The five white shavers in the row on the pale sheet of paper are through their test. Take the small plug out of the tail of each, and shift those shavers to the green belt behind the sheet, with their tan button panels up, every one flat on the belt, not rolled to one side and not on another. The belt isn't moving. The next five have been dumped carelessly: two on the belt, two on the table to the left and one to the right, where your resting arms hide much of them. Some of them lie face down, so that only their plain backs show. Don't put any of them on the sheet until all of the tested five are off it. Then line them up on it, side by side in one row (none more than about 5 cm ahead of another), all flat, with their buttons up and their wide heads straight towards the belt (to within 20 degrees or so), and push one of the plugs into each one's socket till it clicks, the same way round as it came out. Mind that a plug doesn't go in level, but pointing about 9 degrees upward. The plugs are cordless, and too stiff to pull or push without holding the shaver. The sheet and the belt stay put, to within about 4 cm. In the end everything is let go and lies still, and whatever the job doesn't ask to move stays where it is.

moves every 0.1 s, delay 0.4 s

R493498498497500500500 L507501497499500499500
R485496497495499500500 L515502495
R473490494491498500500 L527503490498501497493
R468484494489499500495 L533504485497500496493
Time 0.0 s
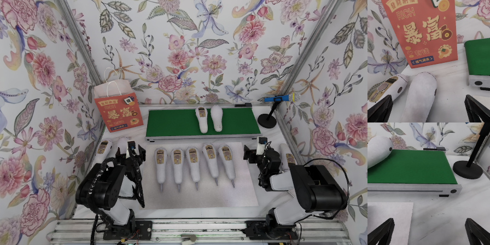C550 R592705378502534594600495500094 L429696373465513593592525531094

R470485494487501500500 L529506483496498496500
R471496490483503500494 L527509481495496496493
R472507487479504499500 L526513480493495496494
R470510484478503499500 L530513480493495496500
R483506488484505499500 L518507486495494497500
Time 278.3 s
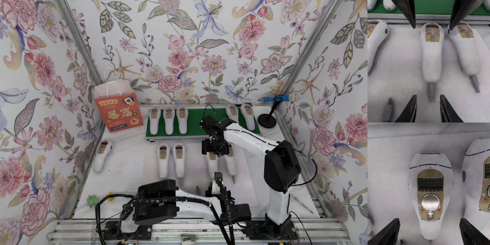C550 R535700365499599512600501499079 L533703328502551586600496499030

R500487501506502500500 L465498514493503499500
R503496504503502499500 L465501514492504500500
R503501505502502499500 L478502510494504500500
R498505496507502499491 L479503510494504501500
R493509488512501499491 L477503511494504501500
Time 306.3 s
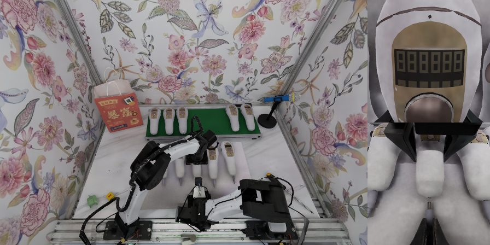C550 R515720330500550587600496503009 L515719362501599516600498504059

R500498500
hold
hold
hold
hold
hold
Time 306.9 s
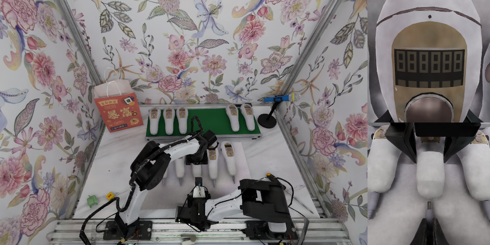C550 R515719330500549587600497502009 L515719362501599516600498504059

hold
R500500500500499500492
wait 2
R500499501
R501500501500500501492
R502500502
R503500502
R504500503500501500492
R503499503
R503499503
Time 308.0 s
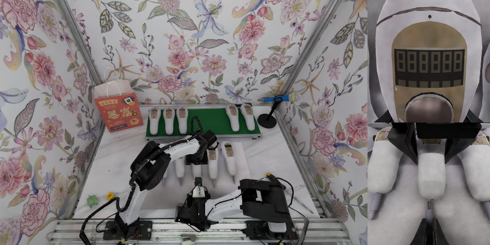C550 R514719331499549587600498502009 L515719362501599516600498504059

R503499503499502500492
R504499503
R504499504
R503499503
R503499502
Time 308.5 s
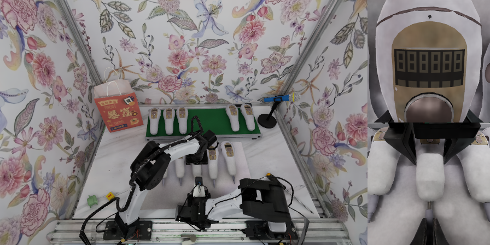C550 R515719331500549587600498501009 L515719362501599516600498504059

R503499502
R502499502
R502499501
R502499500
hold
R502500500
R502501500
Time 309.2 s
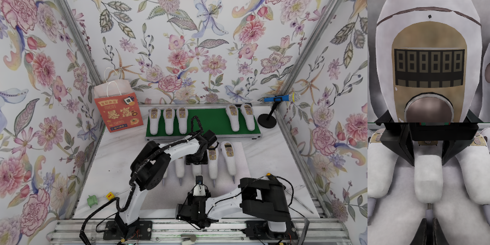C550 R515719332501549587600498500009 L515719362501599516600498504059

R502501500
R502501500
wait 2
R499494509503502501492 L498502491496501501490
R497488518506503504492 L497505482492502502490
R497483522508505505492 L495508473488503503490
R497478523511506507492 L492511465484503504490
R497474523513507508492 L489514456481504506490
R497470525516508509492 L487516449477504508490
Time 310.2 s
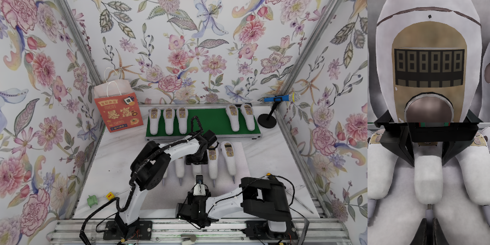C550 R515719333501550587600499500009 L516719362502599516600498504059

R498468525517509509492 L486517444475504508490
R498466527518510510492 L485518440474504509490
R498466526518510510492 L485518440474504509490
R498466525518510511492 L485518439473504509490
R497466525518510511492 L484518439473504509490
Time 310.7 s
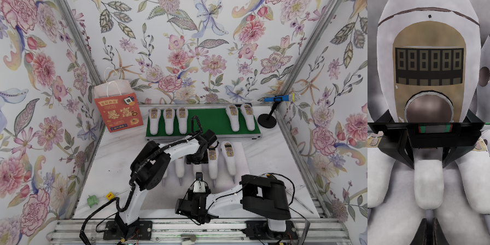C550 R516718336502549587600497499009 L516719363503598518600496503059

R497466525518510511492 L484518439473504509490
R496473518514507510492 L486514450478503508490
R495479512511505508492 L488511460482502507490
R495480511511505508491 L488510462483502506490
R495484508508504507491 L490508468486502505490
R495487505507503506491 L491506474488501505490
R495490502505502505492 L491505478490501504490
R495492501504501505492 L492504481491500504490
R496493499503501504492 L493503484492500503490
R496495498503500503492 L493502487494500503490
R497497497502500502492 L494501489495500503490
R497498495501499502492 L495500492496499502490
R498500494500499501492 L495499494497499502490
R498500494 L495499494497499502490
R498500495 L494499493496499502490
R498500495 L494499493496499502490
R498500495 L494499493496499502490
R498500495 L495499493496500502490
R498500495 L495499493496500502490
R498500496 L496499493497500502490
R498500496 L497499494497500502490
R499500498 L497499496
L497499497
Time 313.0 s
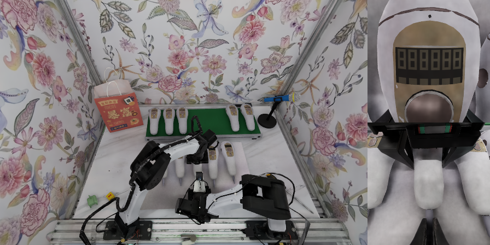C550 R516718336503549587600497499009 L517719364504598519600496503059

L498499499
hold
hold
hold
hold
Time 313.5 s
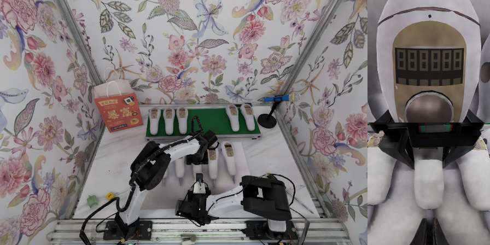C550 R515718334501549587600498499009 L516719362502599517600497503059

hold
hold
hold
hold
hold
hold
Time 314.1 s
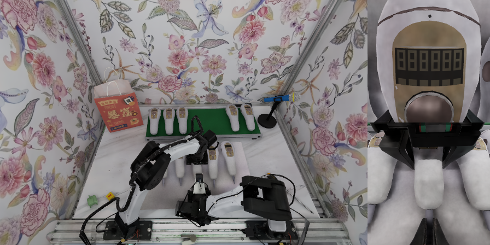C550 R515718334501549587600498500009 L516718362502599516600498503059

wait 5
R498500499500499501507 L502502502
R495499498499499502500 L503504503501500499490
R494498497499499503521 L504505504501500498517
R492497496499498504521 L505506504501500498517
R493498497499498503513 L505505504501500498514
R494498497 L505504504
R493492495499499503500 L505498503
R493488492500499503500 L505492503
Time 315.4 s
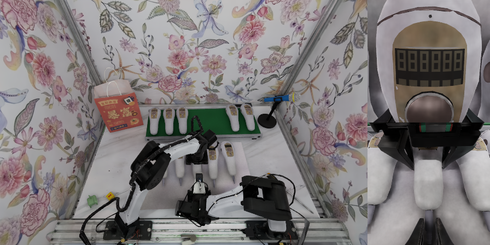C550 R515718334501549587600498500023 L515718362501599515600498504067

R494473486499499503500 L505476503
R493458480500499504500 L506459505502500497500
R502448482497499506505 L507440505503500497500
R514448486494500505505 L505427503503500497500
R530463496490500502511 L495436498503500498500
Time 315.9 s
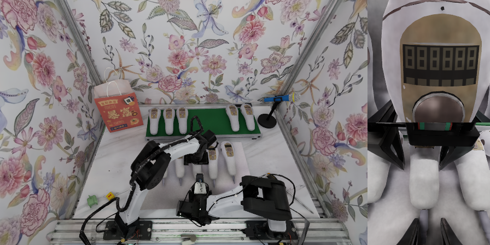C550 R517718334503550587600495499029 L514718361499599513600500504074

R537478503487500500509 L486448493503500499500
R542491507485499498505 L479460491
R527498502488497498500 L485472496503501499500
R523498501488495499509 L480480497506501498500
R523497503487494499509 L474485496508502498500
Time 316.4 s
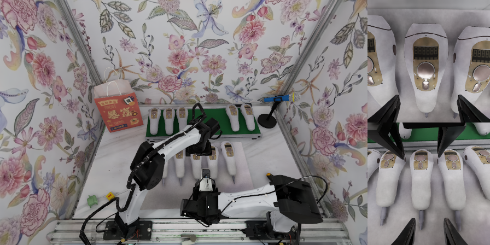C550 R522701331501553585600501499040 L516699363501599515600499504074

R531495506485494500505 L466488495510502498500
R522493504488494501500 L476487502511502497500
R520495502488493500509 L477490505513502496500
R522497503486492499509 L475494505513502496500
R530497506485493500505 L466498502513502497500
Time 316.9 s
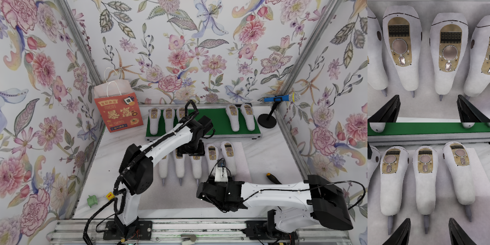C550 R539699336504565576600498496051 L505692357497599512600502505074

R520495503488493501500 L475494506513502497500
R517495502488491501509 L477492508514502496500
R518496504486490501509 L476495507514503497500
R526492508486491502505 L467498503513502498500
R514488506490491504500 L474496505513502498500
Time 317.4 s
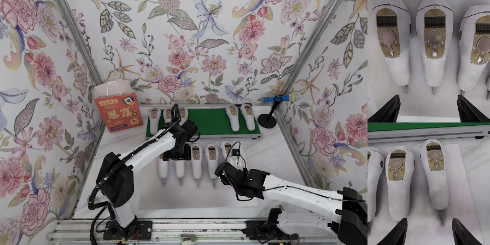C550 R554696341506575566600498493060 L490691353497599517600502505074

R508484507492489505508 L475494507514503497505
R508483510492489505508 L473496507514503498505
R517482514491491505505 L465499504514503499500
R508483512494490505500 L475497506512503499500
R499487509496489505500 L479496507513503499500
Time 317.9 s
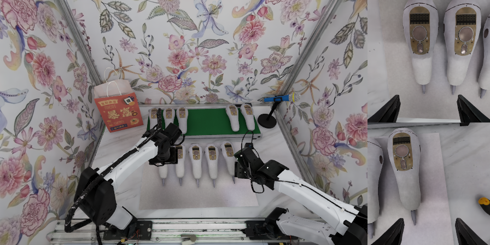C550 R569696342509586551600494493070 L476691350498597523600501505075

R493489507497489505500 L482497509512504499500
R493488509499491505500 L480500507511503499500
R495486511500493505500 L483498508511503499500
R493486511502494505500 L489497510511504498500
R492486510502495504500 L495497510510504498500
